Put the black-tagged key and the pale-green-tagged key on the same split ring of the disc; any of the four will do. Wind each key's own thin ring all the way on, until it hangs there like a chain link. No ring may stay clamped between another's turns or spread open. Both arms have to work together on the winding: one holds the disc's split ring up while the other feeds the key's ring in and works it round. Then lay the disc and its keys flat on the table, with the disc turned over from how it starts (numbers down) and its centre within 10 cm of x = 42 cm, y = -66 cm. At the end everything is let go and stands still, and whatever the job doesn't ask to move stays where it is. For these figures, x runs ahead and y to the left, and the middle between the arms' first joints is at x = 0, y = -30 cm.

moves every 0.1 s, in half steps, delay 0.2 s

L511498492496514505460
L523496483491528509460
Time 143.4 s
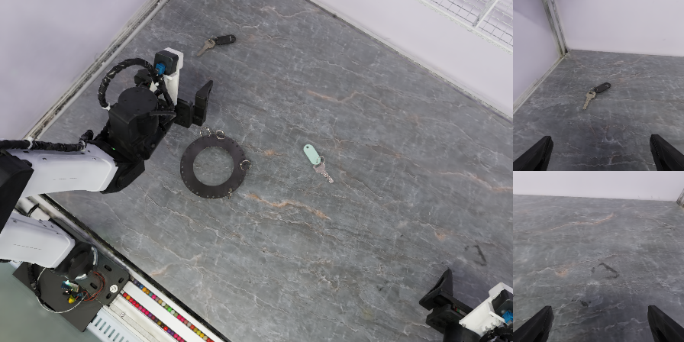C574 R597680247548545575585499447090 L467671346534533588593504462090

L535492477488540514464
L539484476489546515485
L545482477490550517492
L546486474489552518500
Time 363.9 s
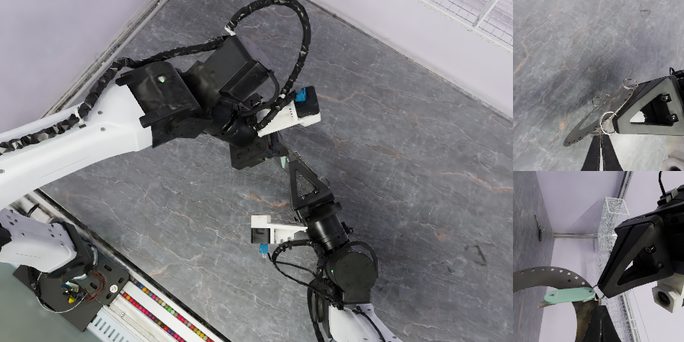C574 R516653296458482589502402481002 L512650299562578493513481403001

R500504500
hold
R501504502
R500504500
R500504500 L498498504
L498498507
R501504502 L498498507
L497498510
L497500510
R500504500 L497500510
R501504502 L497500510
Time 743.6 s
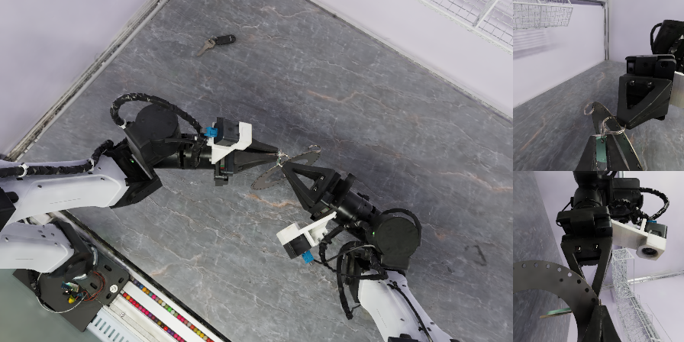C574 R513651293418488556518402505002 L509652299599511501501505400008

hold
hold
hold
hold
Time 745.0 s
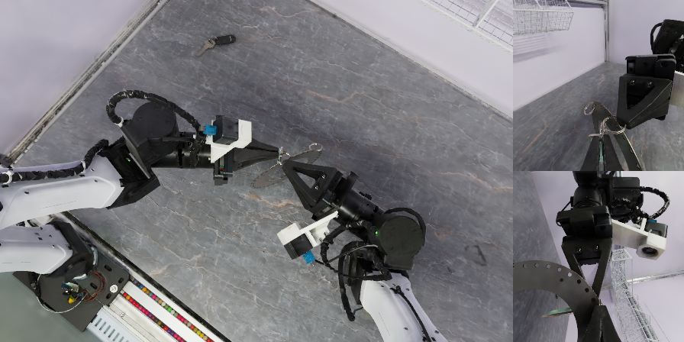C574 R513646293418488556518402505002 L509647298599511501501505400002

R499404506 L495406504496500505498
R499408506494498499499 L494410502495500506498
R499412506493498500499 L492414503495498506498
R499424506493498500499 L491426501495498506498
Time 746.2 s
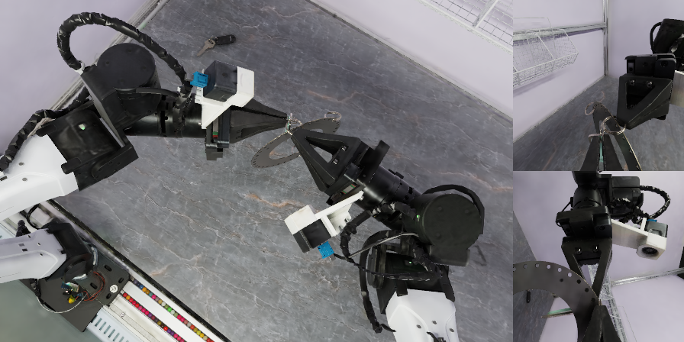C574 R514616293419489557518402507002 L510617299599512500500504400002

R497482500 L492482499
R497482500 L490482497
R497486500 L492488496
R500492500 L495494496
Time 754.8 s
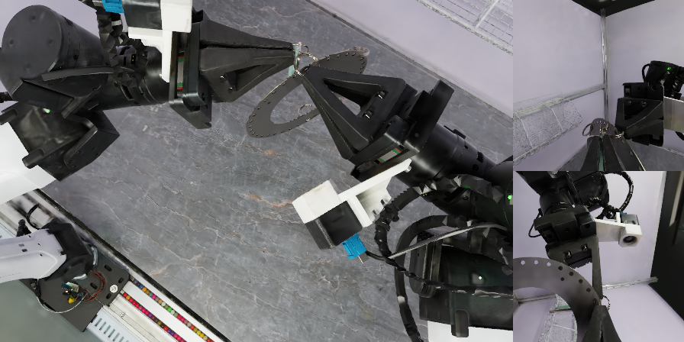C574 R512576291418485555517401498002 L508575296597474500501504400002

R505532514486498501499 L497486500
R503534515486498501499 L497488500
R503536515486498501499 L498490501
R503538515484498502499 L497492502
R503540515483498500499 L498494501
R503540515483498500499 L498496501
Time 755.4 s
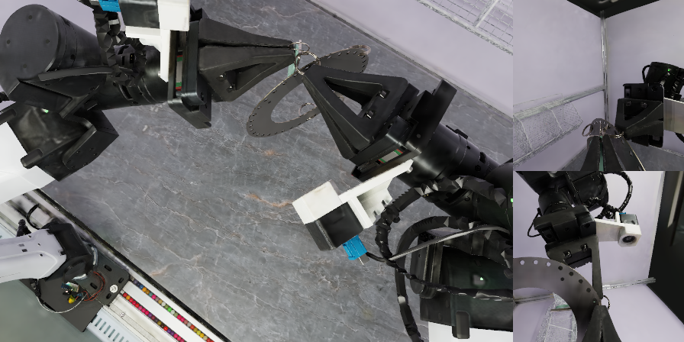C574 R512575291418484555517401496002 L508574296596473500501504400002

R505542516481498501499 L498496501
R505542516481498501499
R503542515481498501499
R503542515481498501499
R503542515481498501499
R503542515481498501499
R505542516481498501499
R503542515481498501499
R503542515481498501499 L499498498502500489499
R503542515481498501499 L499498498502502479499
R505542516481498501499 L499502498502502472499
R504548519478498501499 L500506500501502467499
R505550521478498501499 L502510503498502464499
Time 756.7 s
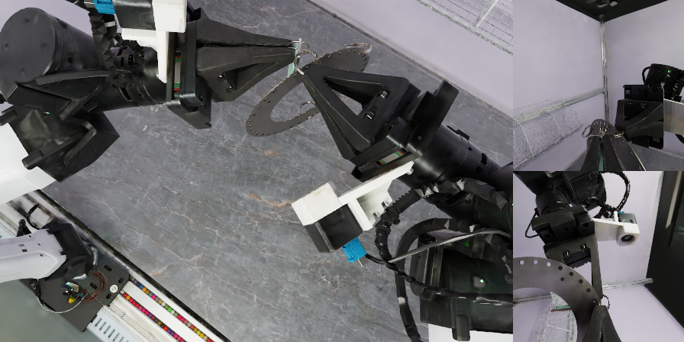C574 R512574290418483555517402495002 L508573295595469500502506400002

R507550522478498501499 L502510503498504464499
R505550521478498501499 L501510502497504462499
R504552519478496501499 L498512501496504464499
R504552519478496501499 L498514501496504464499
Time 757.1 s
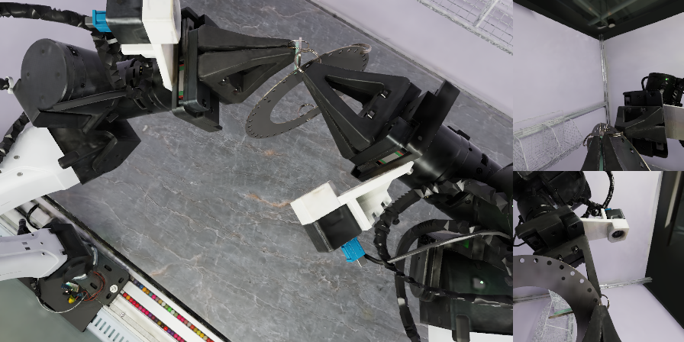C574 R512573291419483556517402494002 L508572295589455498502508400002

R504554519477496499499 L498516501494504465499
R504556519476496501499 L498518501494502475499
R504560522474496502499 L498520504491502484499
R504562522474496502499 L499522506491502494499
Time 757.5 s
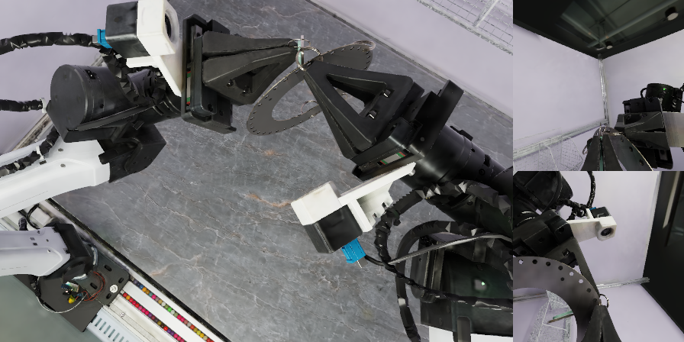C574 R512572290419482556517402492002 L508572295582442496502510401001

R506564525474496502499 L500524507490500497499
R507566527471496501499 L504526509490500500499
R508568529470496502499 L507528510488500501499
R510568530470498502499 L507528512490500503499
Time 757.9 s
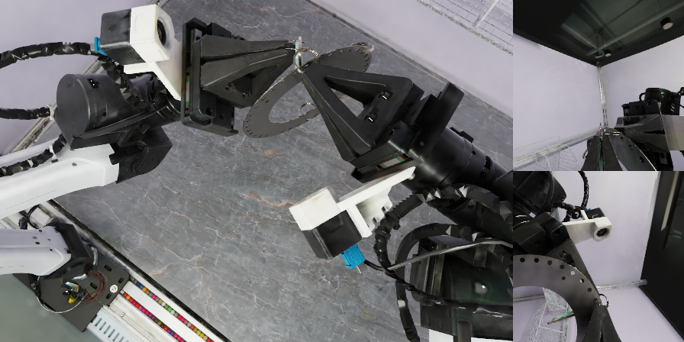C574 R512571289418481554516402491002 L508571294577437494502511401001

R511566532471498501499 L508524511492500503499
R511562532474500502499 L510520510495500504499
R511558529477500502499 L509516509496500505499
R510556527477500502499 L509514506496500505499
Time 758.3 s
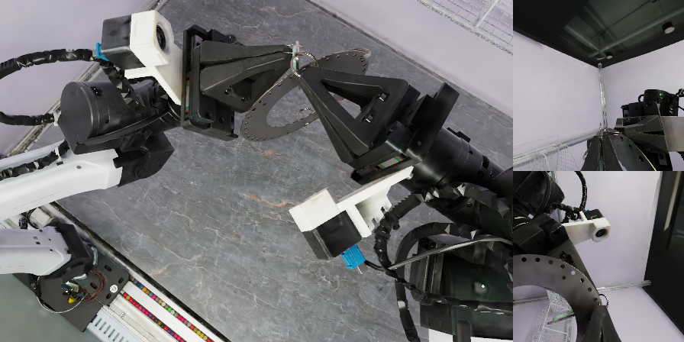C574 R511572289418483554516402493002 L507572294576435496502508400001

R510556527477500502499 L509514506496500505499
R510556527477500502499 L509512506496500505499
R510554527478500501499 L508510504
R510554527478500501499 L508510504
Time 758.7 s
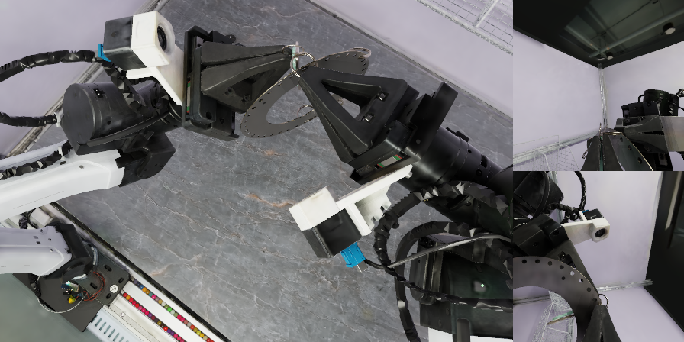C574 R511573290418483554516402495002 L507573294576435497502507400001

R512554526478500501499 L508510504
R512552526480500503499 L508508504
R511552525481500501499 L508508504
R511552525481500501499 L507506502
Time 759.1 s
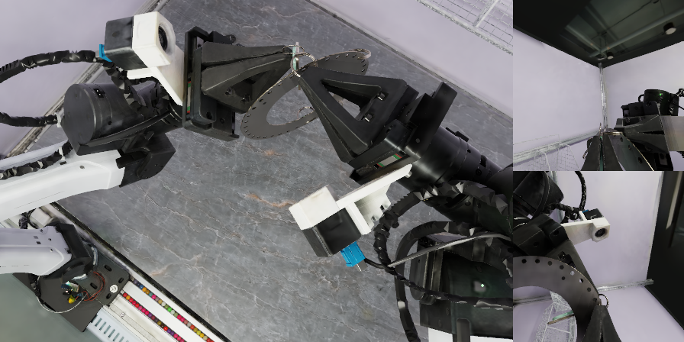C574 R512573290418484555517401495002 L507573294576435497502507400001

R511550525481498501499 L507506502
R508550524481498501499 L506504501
R508548524481498501499 L504504502
R507548522483498500499 L503502500
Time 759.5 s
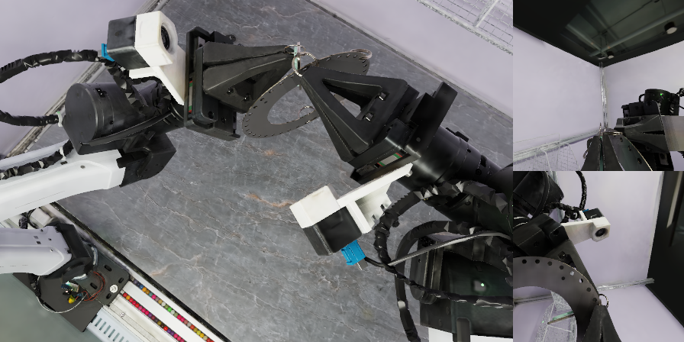C574 R512574290418484555517402496001 L508573295576436497502506400001

R507548522483498500499
R505546521483498500499
R505546521483498500499
R504544519483498500499
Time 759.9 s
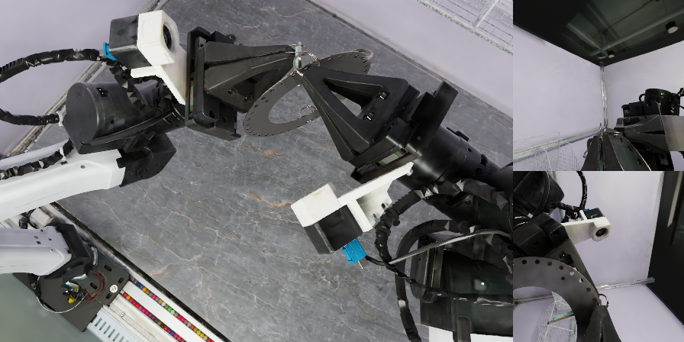C574 R512574291418484555517402496001 L508574295577436498502505400001

R503542518484498502499 L499498496
R503540518486498501499 L498496494
R503540518486498501499 L498496494
R503540518486498501499 L496496495
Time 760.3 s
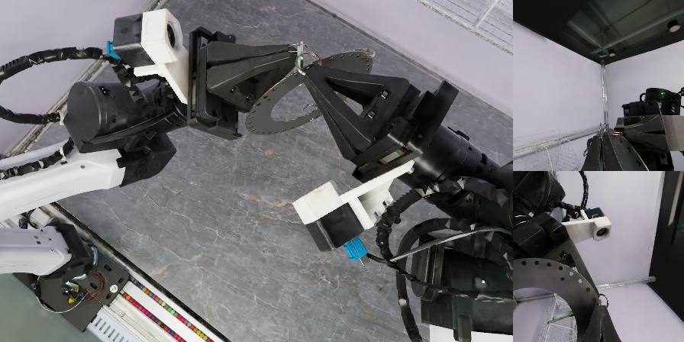C574 R513575291418484556517402497001 L509574296578437499502504400001

R503540518486498501499 L498496494
R502538516486498501499 L496496495
R502538516486498501499 L495496494
R502538516486498501499 L495496494
R502538516486498501499 L495496494
R502538516486498501499 L496496495
R502538516486498501499 L496496495
R502538516486498501499 L496496495
R502538516486498501499 L496496495
R502538516486498501499 L498500497
R502538516486498501499 L499506498
R502538516486498501499 L500510500
R502538516486498501499 L503514500
R502536516486498501499 L504518502
R502536516486498501499 L505520504
R502534516486500501499 L506522505
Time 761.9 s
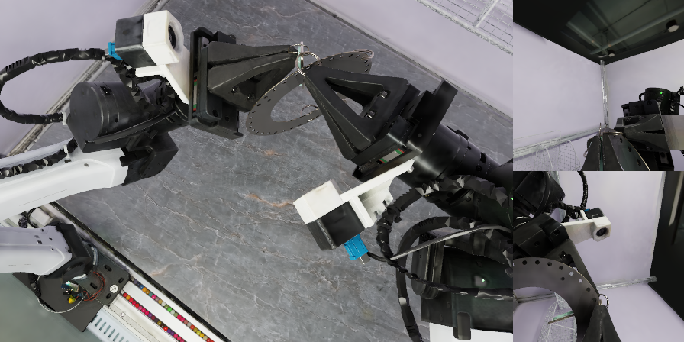C574 R513575291418485556517401498001 L509575296577436498502506400001

R502532513488500501499 L508524507
R501528512488500501499 L509526506
R501528512490498500499 L510528507
R500524510491498501499 L510530507
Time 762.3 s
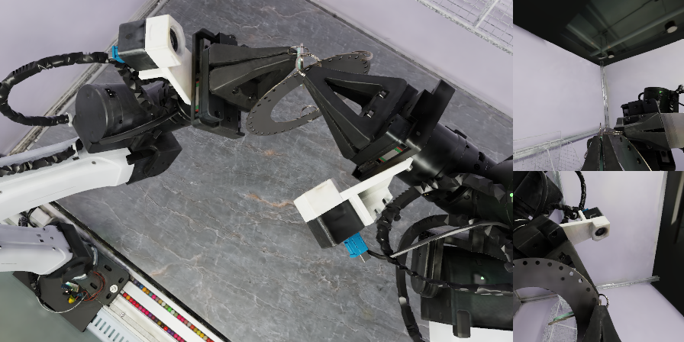C574 R513576292418486556517401500001 L509576296576435497502507400001

R500522510493498500499 L511532509
R500520507493500500499 L510530507496500505499
R499514506 L509524506
R498510504 L508520501
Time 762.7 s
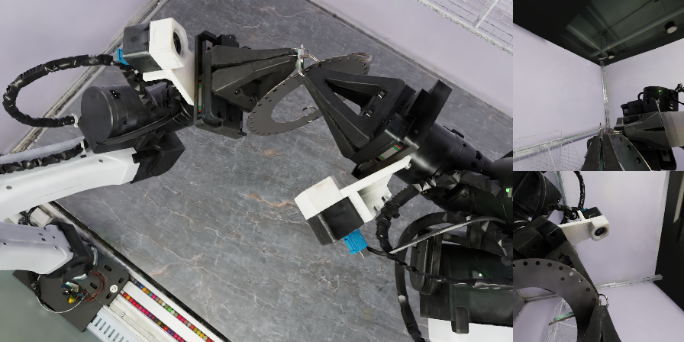C574 R513578292418486556517401501001 L509578297576435497503507400001

R497506502 L508516501
R497506502 L508516501
R497506502 L508516501
R497506502 L507516502
R498504501 L507514502
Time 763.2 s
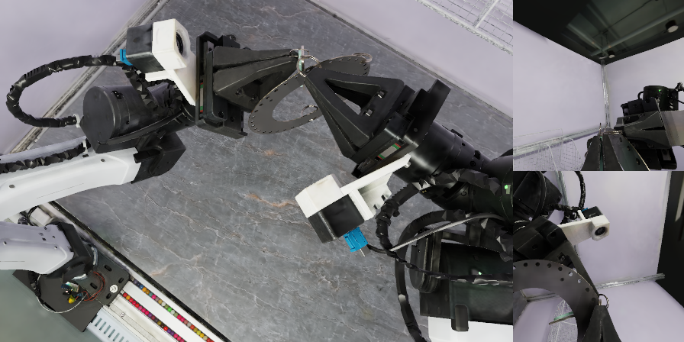C574 R513579293418487556517402503001 L509579298576435498503507400001

L504510502
L504508502
L504506502
R499496498 L503504500
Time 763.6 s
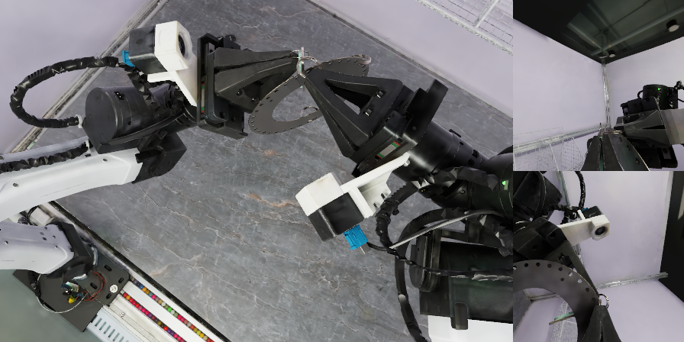C574 R514580293418488557518402505001 L510580298577436498503506400001

R499496498 L504504502
R499496498 L504504502
R500496500 L504504502
R499496498 L504504502
R500496497 L504504502
R499496498 L504504502
R499496498 L503504500
R499496498 L504504502
L504504502500502503514
L503504500500502503507
R500494497 L504504502
R499470491513500501499 L516514501496502508500
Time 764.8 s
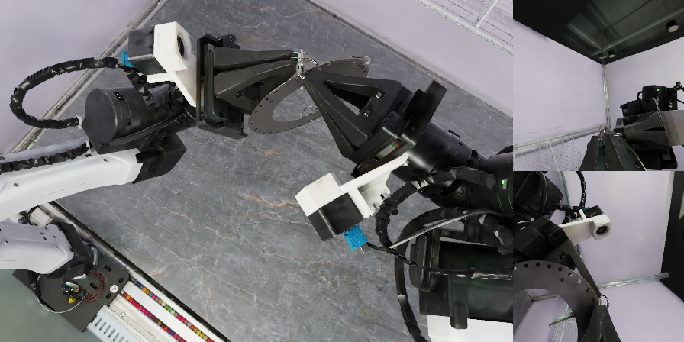C574 R514582294418490556517402508001 L509579298575434498504507400007

R498432477526502498499 L523524508493502515500
R499418471530502498499 L524526509492502516500
R499422471530502498499 L523526511492502516500
R500424473529502499499 L519522509492502513500
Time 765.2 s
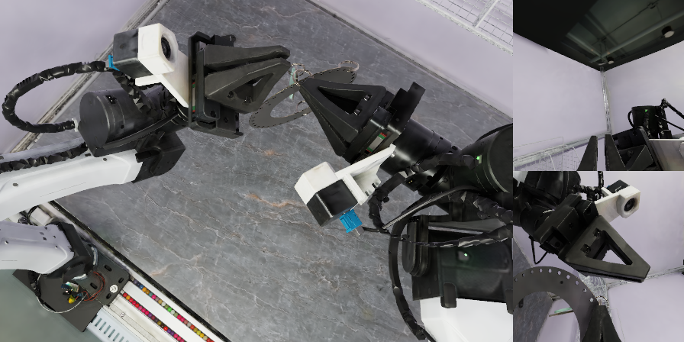C574 R514591297418495557518403518001 L507577297573432496504509401006

R499438478523502498499 L515518507494502509500
R501460487516502498499 L508512504498502507500
R502486499507502500499 L507510502
R502504506 L504508502
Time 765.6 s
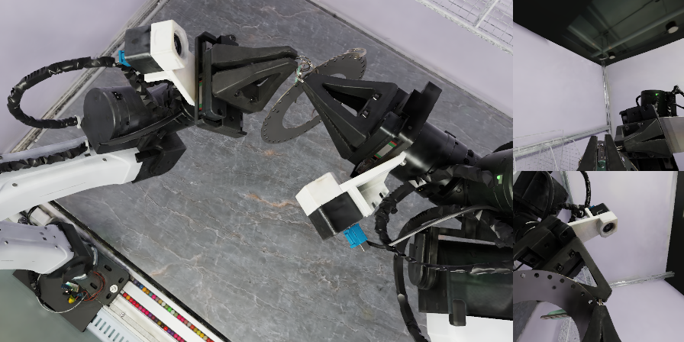C574 R513582293418490556517402507001 L509579298576435498503507400006

R501514509
R501516509
R503516510494500502499
R501516509493500500499
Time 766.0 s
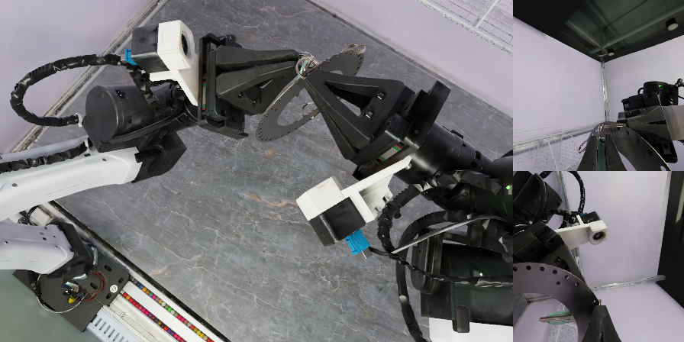C574 R513579292418488555517401503001 L510580298577437497502506400006

R501516509493500500499
R501516509
R501514509
R501514509
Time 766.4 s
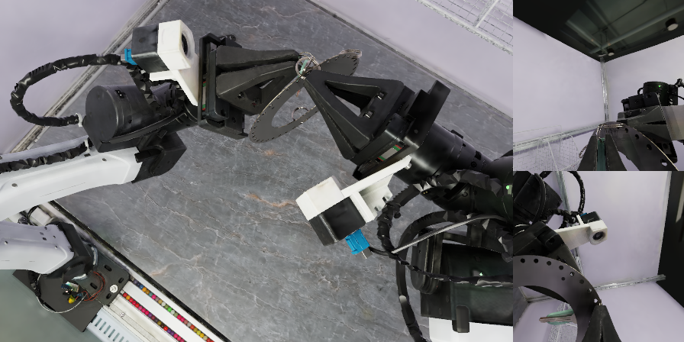C574 R513579292418488555517402503001 L510580298578437497502506400006

R503512508
R502510506
R502508506
R502508506
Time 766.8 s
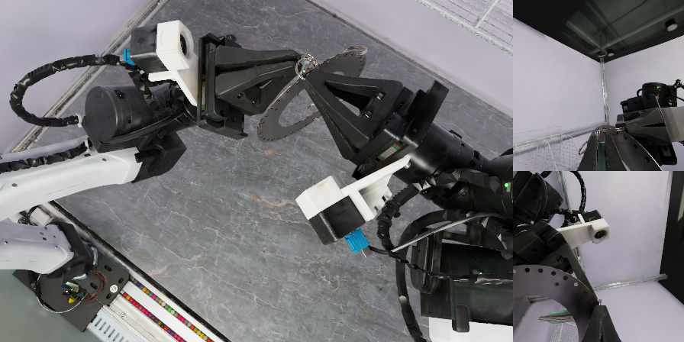C574 R513580293418488556517402505001 L510580298577437497502506400006

R502508506
R501506504
hold
hold
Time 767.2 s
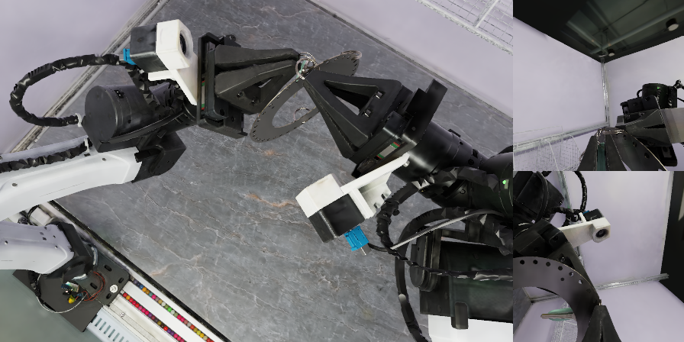C574 R513580293418489556517402506001 L510580298577436498502506400006

R499494496
R499492496 L503502500
R499492496
R499492496
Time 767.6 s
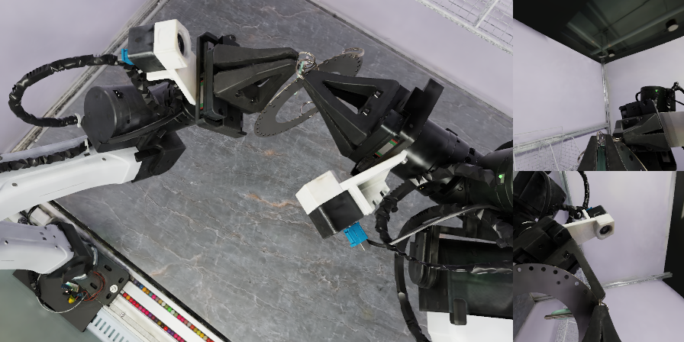C574 R513582294418490556517402507001 L509580298577436498502506400006

R499492496
R499492496
R499492496
R499492496
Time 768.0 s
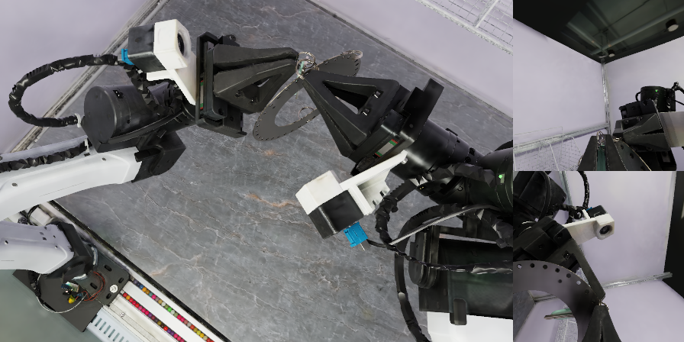C574 R513582294418490556517402507001 L509580298577436498502506400006

R499492496
R499492496
R500494497
R500494497
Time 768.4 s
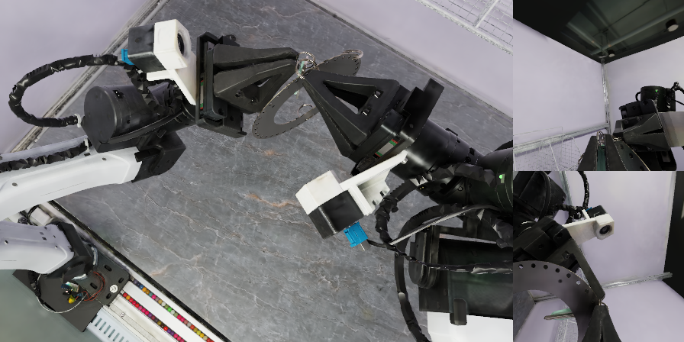C574 R513582294418490556517402507001 L509580298577436498502507400006

R500496497
R499496496
R499496496
R500496497
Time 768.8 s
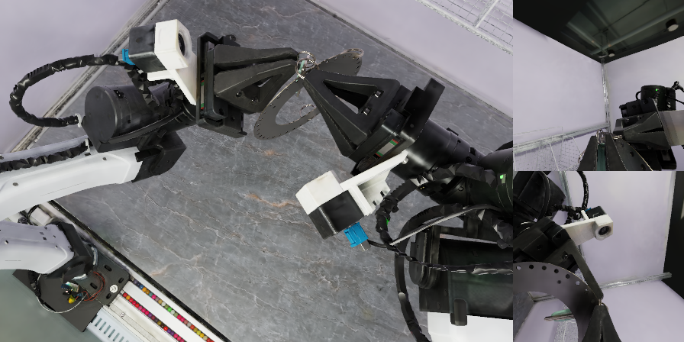C574 R513581294418489556517402507001 L509580298577436498502506400006

R500496497
R500496497
R498496497
R498496497
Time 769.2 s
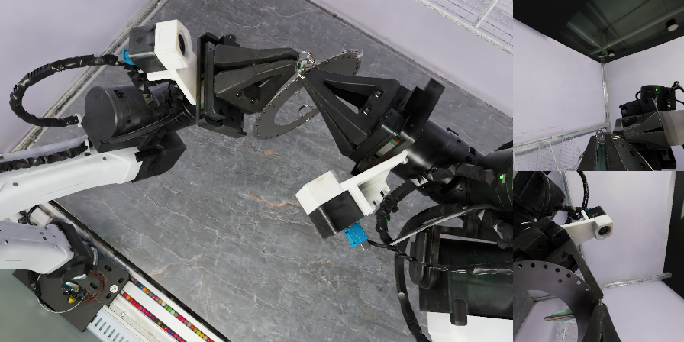C574 R513581294418489556517402507001 L509580298577436498502507400006

R499498498
R500496497
hold
hold
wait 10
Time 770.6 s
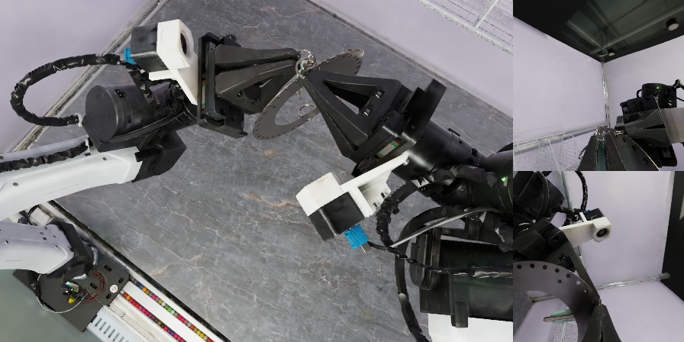C574 R513581293418489556517402506001 L510581298577437498502506400006

hold
L496500498
L494502499
L492504499
L490506500
L487508499
L486510501
L487508499501506509500
L487506499504514522500
L487502502504518532500
L487494499504522536500
L491488494504526536500
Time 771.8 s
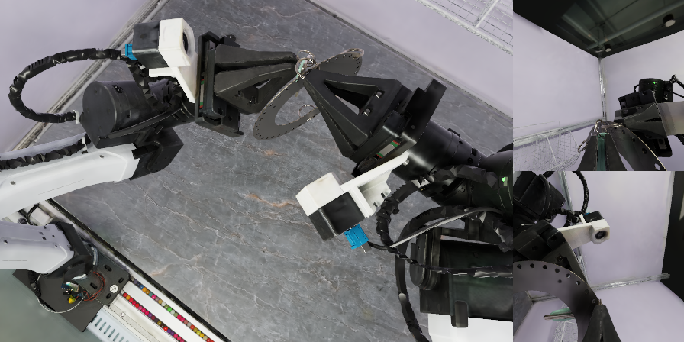C574 R513581293418489556517402506001 L509583299581442494498507400006

L494494495502526540500
L498502497500526544500
L495504496500526544500
L494504495500526544500
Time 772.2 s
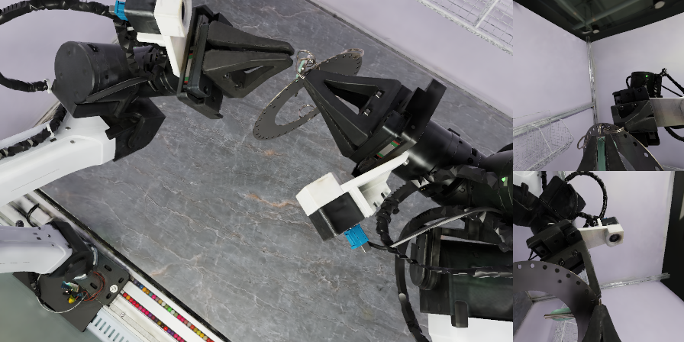C574 R513581293418489556517402506001 L508580299588456483485509401006

L494504495500526544500
L495506496500526544500
L494510499500524544500
L498518504500524544500
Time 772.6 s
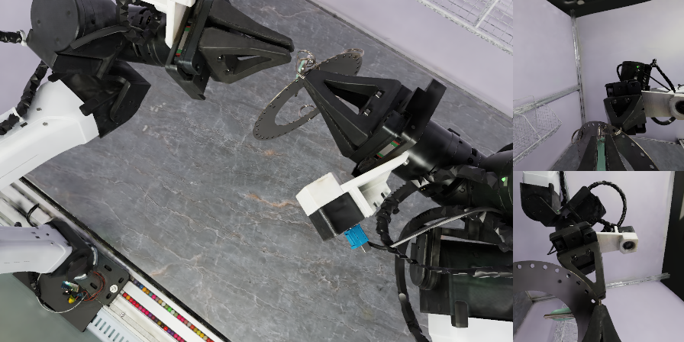C574 R513581293418489556517402506001 L508578299592475470471506405006

L500528510498522548500
L501530512498522548500
L500534510497522550500
L496542505493516538500
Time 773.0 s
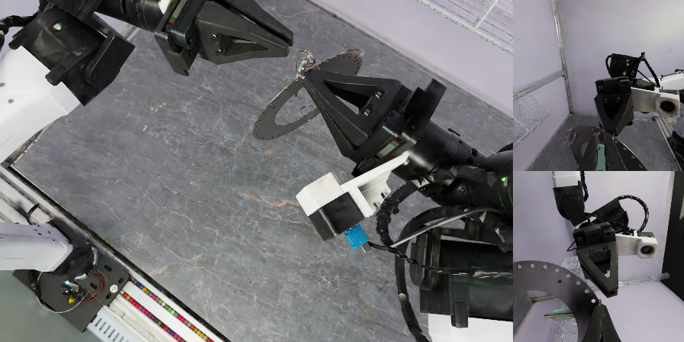C574 R513581293418489556517402506001 L508575299591494458458504409006

L492550503490510530500
L490550500489506523500
L487540499491502514500
L490522500495502506500
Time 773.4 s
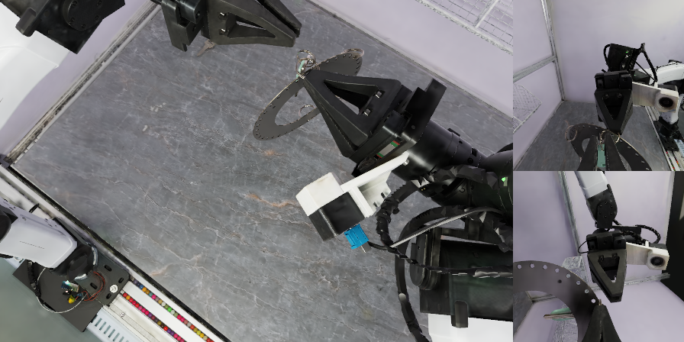C574 R513581293418489556517402506001 L509575300587507452452498412006

L491512501
L492508503
L492506503
L496506501
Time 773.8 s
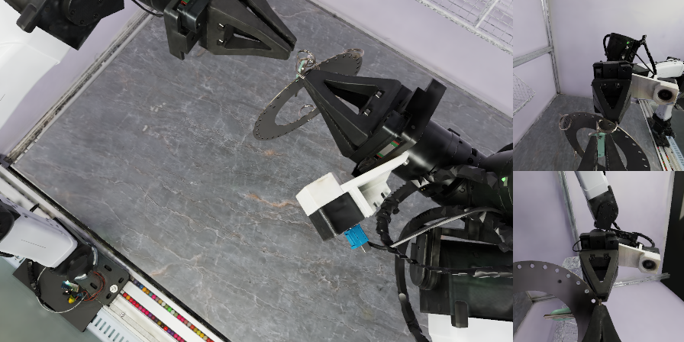C574 R513581293418489556517402506001 L508579300587509451452493413006

L499504498
hold
hold
L499496498
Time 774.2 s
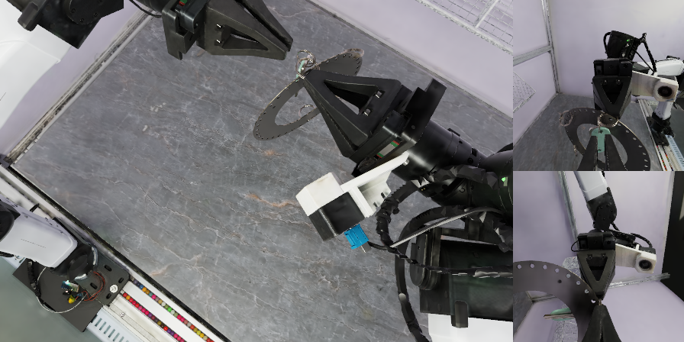C574 R513581293418489556517402506001 L508580300587509451451492413006

L499496498
L499496498
L499496498
L499496498
L499496498
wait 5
